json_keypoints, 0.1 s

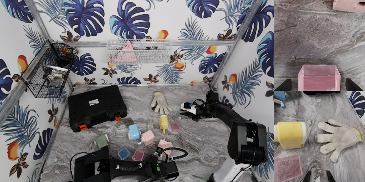R 406 -234 124, 38 73 -57, 92 -23 32, 21. L 109 -37 24, 32 -10 -94, -35 -94 -2, 76. Camera -96 56 872, 67 -1 -74, -2 -100 0
{"right": {"points": [360.2, -321.5, 192.3, 386.8, -229.5, 117.1, 424.6, -238.9, 130.2]}, "left": {"points": [71.5, -24.4, 137.1, 92.8, -81.6, 23.1, 126.1, 8.3, 24.6]}}

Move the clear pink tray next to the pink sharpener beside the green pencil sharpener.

{"right": {"points": [360.3, -321.4, 192.4, 387.3, -229.6, 117.4, 424.0, -238.7, 130.0]}, "left": {"points": [71.3, -24.9, 137.1, 93.3, -80.2, 23.1, 125.3, 6.2, 24.7]}}
